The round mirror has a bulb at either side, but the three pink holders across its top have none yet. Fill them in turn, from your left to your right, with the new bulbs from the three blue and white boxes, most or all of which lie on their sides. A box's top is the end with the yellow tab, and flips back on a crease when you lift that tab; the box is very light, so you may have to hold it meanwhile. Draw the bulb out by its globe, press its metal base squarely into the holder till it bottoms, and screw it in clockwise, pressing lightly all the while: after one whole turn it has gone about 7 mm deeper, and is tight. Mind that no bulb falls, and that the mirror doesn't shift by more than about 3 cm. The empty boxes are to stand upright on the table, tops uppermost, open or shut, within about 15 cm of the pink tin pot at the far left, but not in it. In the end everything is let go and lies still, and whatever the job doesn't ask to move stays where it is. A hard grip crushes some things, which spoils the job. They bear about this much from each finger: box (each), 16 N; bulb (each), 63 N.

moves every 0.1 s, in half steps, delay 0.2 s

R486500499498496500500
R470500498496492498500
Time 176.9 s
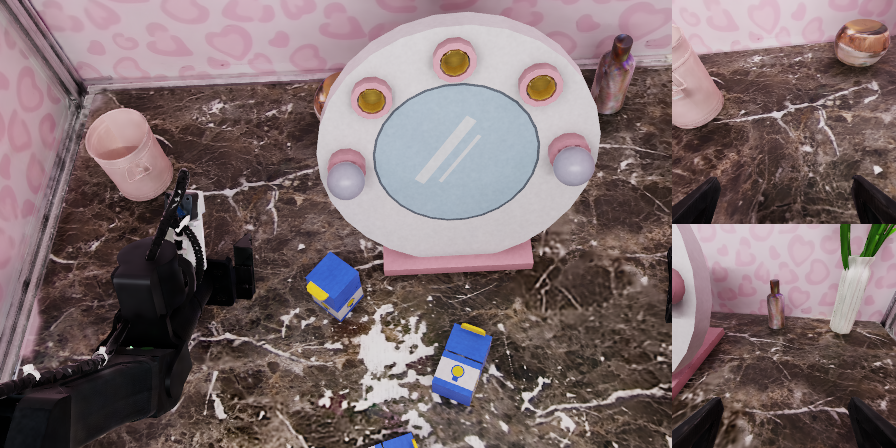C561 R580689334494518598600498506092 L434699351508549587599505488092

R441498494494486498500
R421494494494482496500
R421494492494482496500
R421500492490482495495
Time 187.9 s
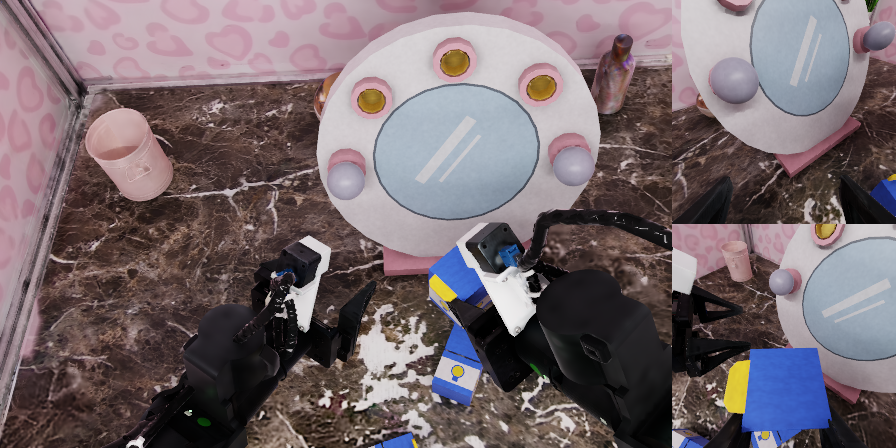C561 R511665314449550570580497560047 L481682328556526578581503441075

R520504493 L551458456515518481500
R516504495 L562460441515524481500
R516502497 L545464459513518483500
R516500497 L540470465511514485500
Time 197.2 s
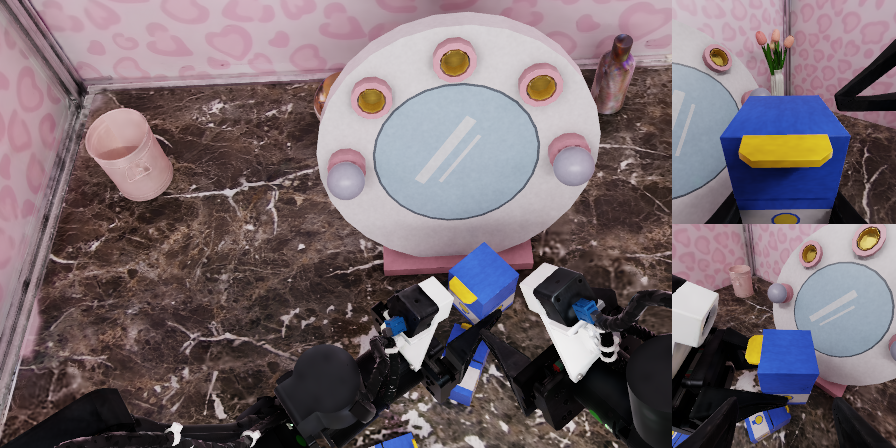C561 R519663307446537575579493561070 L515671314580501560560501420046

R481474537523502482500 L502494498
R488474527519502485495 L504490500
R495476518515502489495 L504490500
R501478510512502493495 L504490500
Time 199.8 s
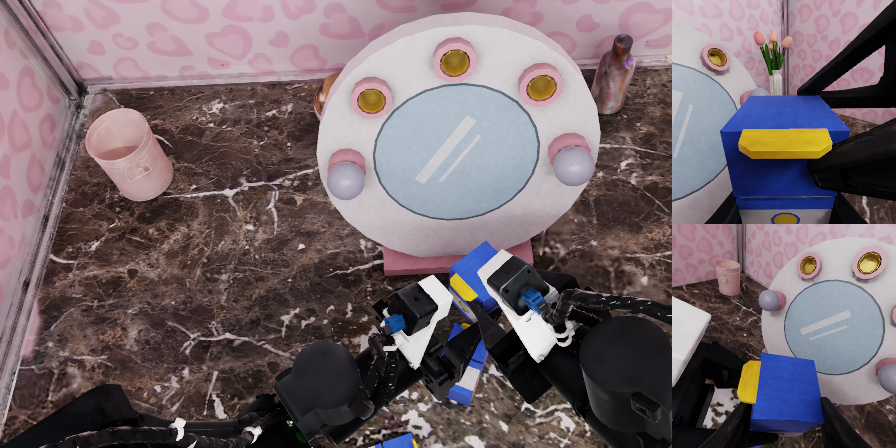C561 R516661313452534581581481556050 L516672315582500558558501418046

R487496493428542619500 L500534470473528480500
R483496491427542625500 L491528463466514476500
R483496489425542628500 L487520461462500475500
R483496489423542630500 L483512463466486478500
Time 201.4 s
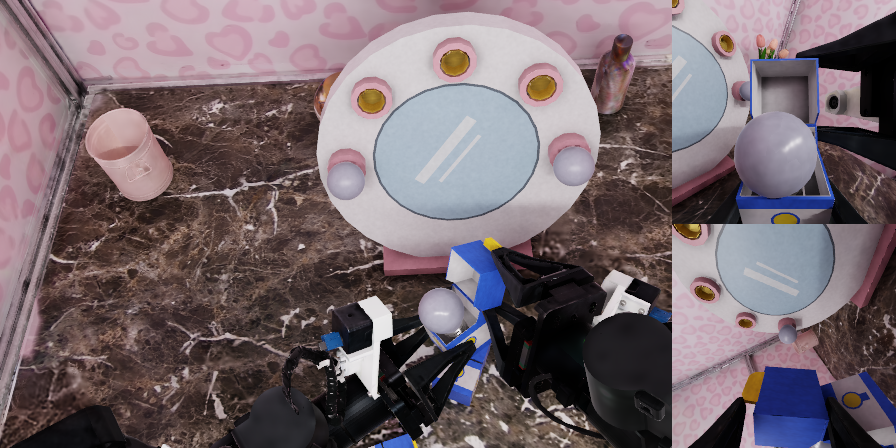C561 R515657314450533581487589456058 L508670305583493556551467420046

R534500441486486479500 L492508499
R529500452491488481500 L492508499
R515512451488482471505 L492508499
R500538450483478461505 L492510501
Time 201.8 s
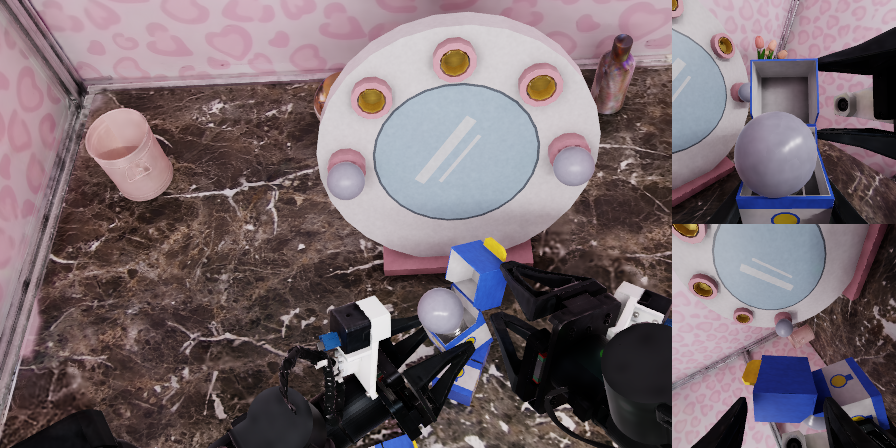C561 R518655309448535578488587453057 L508670305583492555550467420046

R499542458485480463500 L494508500
R497542464487482465505 L498506500495500508500
R498544468487484465505 L500506498491500515500
R496538468488484467500 L500508500487500519500
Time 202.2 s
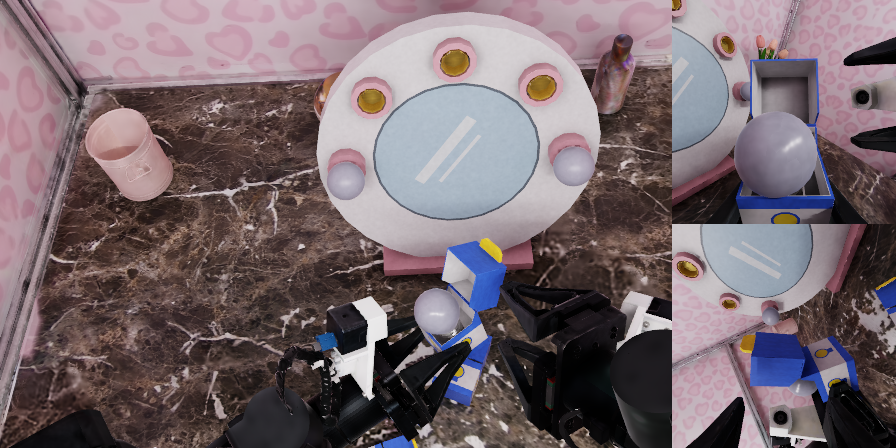C561 R517655303445544571502585448062 L507670305583493555550467420046

R498530474490486473500 L504516502487500521500
R502528478492488474500 L508528505484500523500
R502528478494488476500 L508532505484498525500
R502526478494488476500 L508528505484498525500
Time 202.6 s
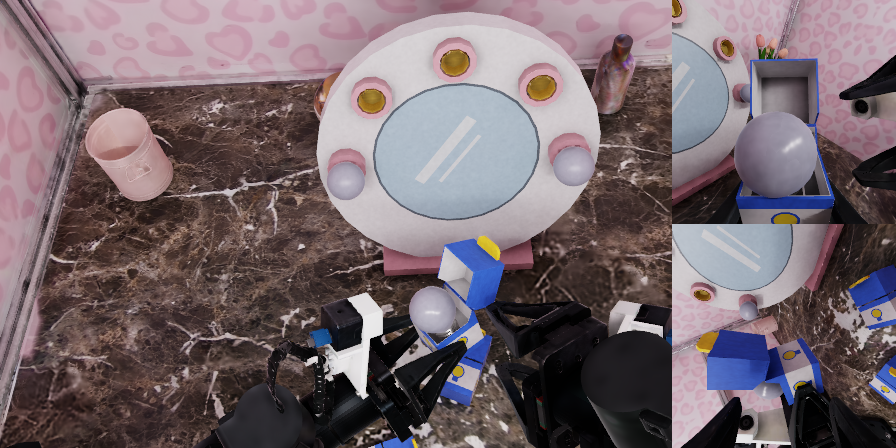C561 R515658299446554564515581444065 L506667304583497555551467421046

R503524480494488478500 L506520506484498523500
R503520482495490480500 L504520506485498521500
R505518488497492484500 L504520506527502542500
R507516489499494486500 L504520504569506565500
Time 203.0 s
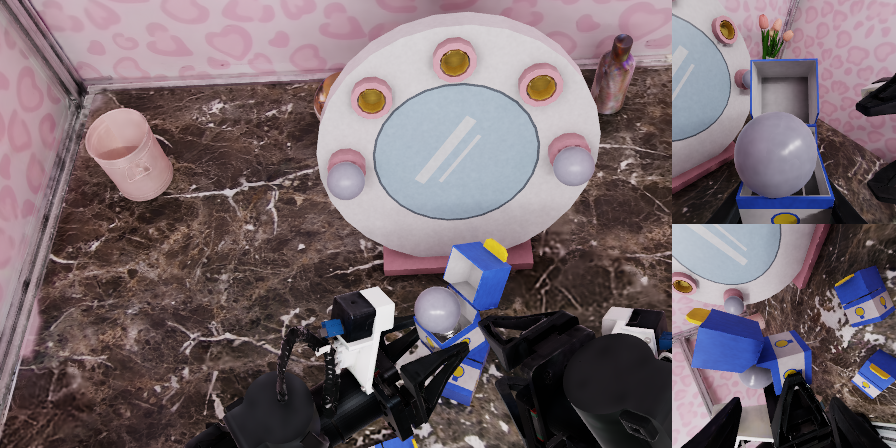C561 R514661296447560560523578443065 L507669304583507555554467423046

R508514493499496488500 L504514504604512583500
R508512495499498490500 L504506506623514592500
R508510497499498492500 L504500506633516595500
R508508497501498492500 L504498506637518597500
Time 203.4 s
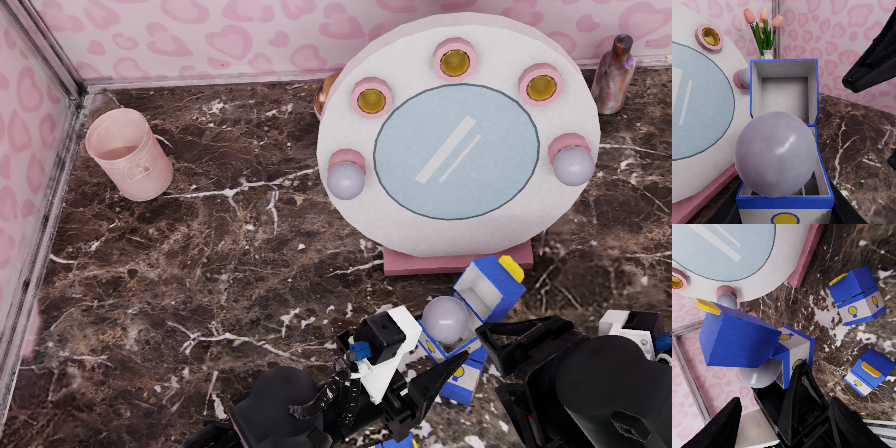C561 R513662295447562558526577442065 L506672304583514555554506416046

R508506497501498492500 L504496506601512571500
R506504500 L504496506563508546500
R504502500 L504496506532502526500
L504496506517500515500
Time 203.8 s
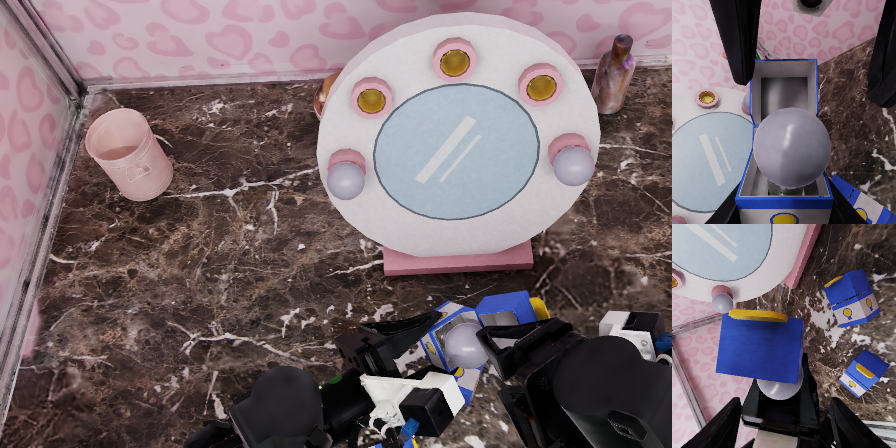C561 R514663295449564558529576442065 L506672304582515555532568434046

L504494506509500507500
L506492506504498504500
L504492506
L502498504
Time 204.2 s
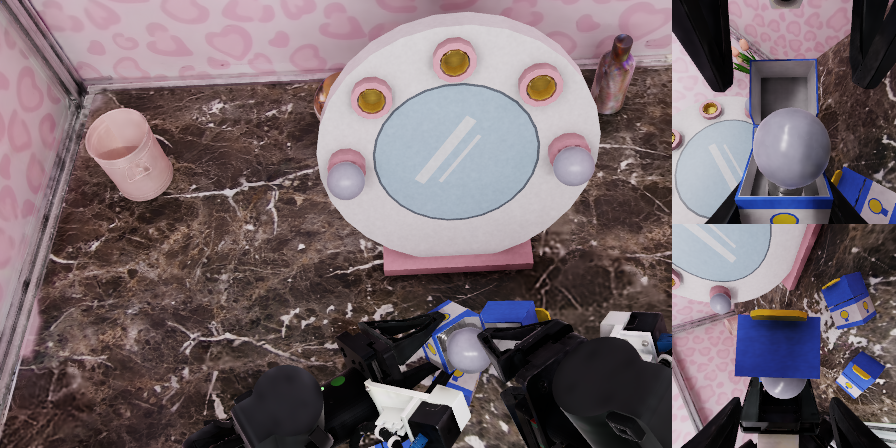C561 R514663295449564558531576443065 L507672304582515555525577441046

hold
L498504502
hold
hold
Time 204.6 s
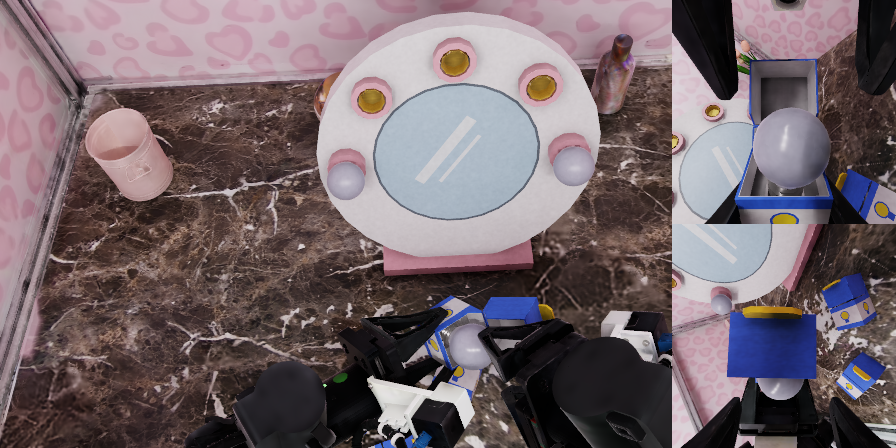C561 R514663295450564558531576443065 L507671305582515556525577442046

hold
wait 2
R493508511506502506500
R483518521513504509500
R476530532515504511500
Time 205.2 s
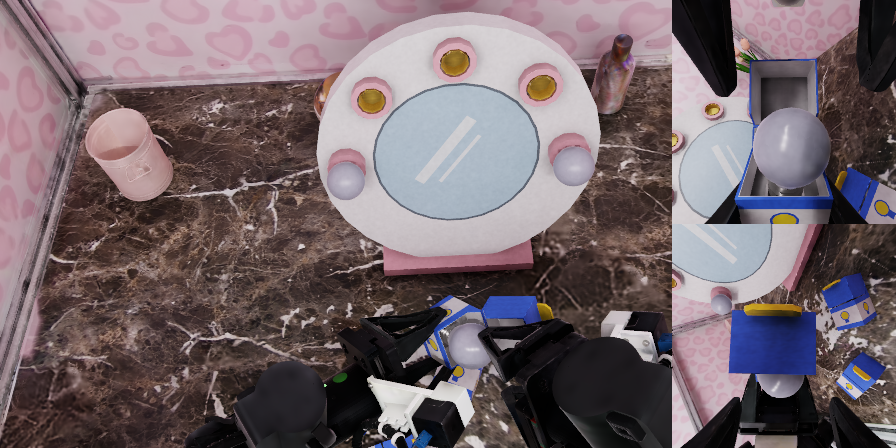C561 R514663295450564558530576443065 L507672305581516556525577442046

R474538536517504509500
R474528536513504507500
R478516534511504507500
R486506525508502505485
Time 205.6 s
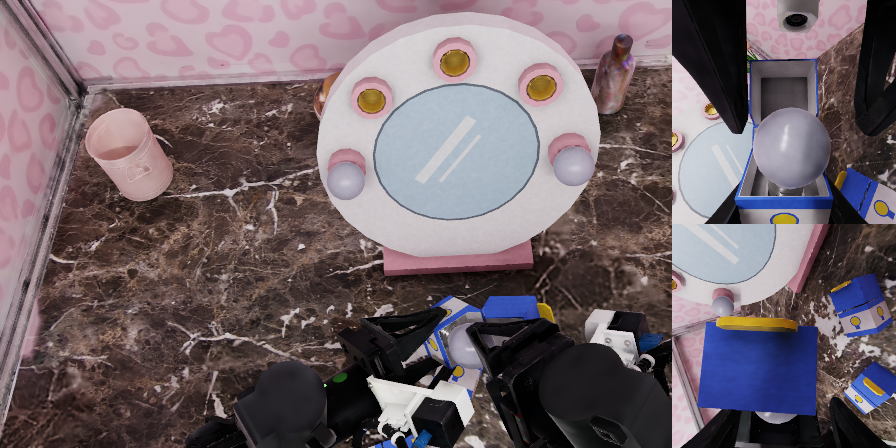C561 R511667298449559562527580446065 L507672305581516556525577442046

R495506514506502504485
R501508508504500502492
R504514506
R506516504
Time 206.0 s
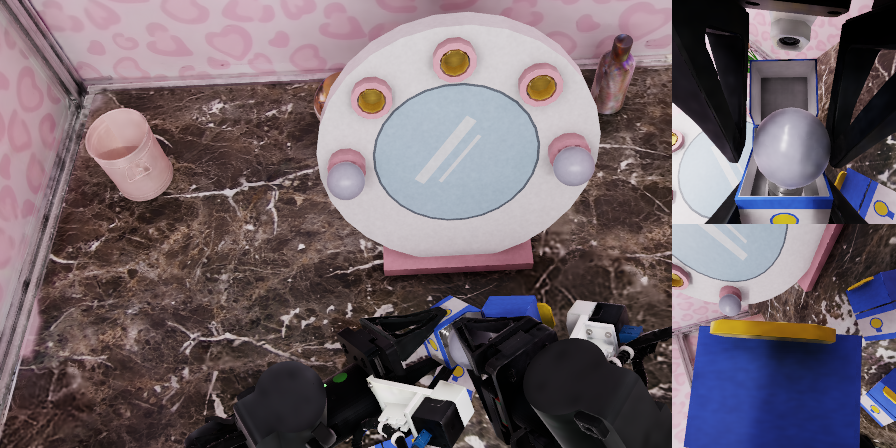C561 R508667301447555564524583449051 L507672305581516556526577441046

R506516504
R504512502500500498484
R502504502500500500484
R500502500500500500492
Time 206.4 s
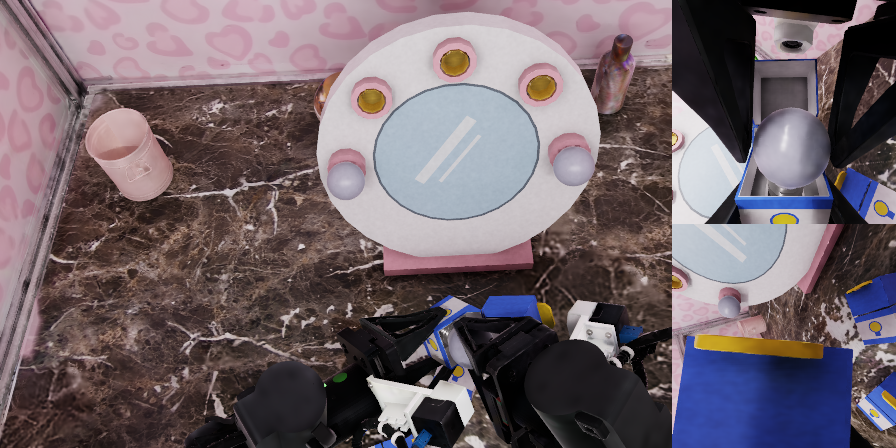C561 R509668301447555565525583450048 L507672305581516556526577441046

R502504500498500498494
R502504498498500500494
R502504498498500498494
R509494487498500498504
R518486477
R531470462
R543458451
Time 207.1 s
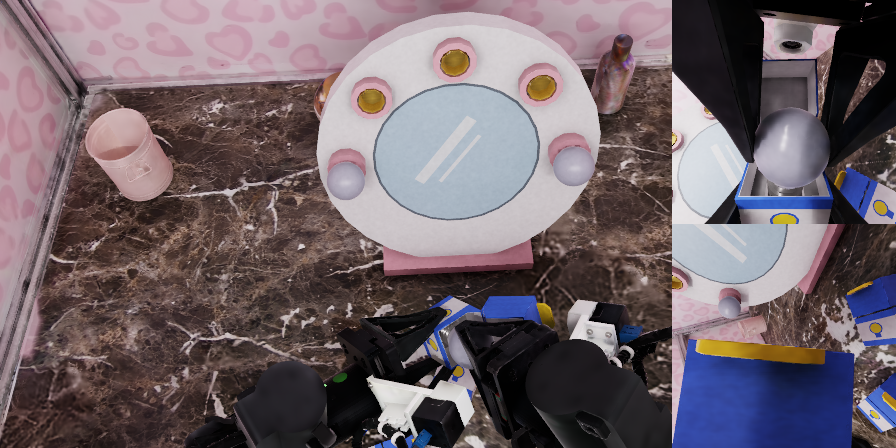C561 R509668301447555565525583450042 L507672305581516556525577441046

R539426453
R533398460
R524384472
R524398476
